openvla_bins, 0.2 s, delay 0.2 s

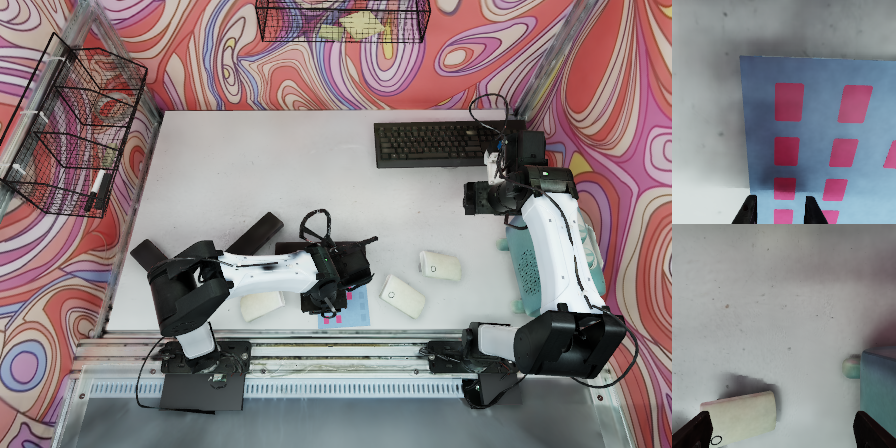R 326 -46 851, 1 7 100, 100 0 -1, 80. L -27 197 935, 1 46 89, 100 -9 4, 25. Camera 945, -1 -46 -89

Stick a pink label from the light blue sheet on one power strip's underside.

128 128 128 128 128 128 221 128 128 128 128 128 128 66
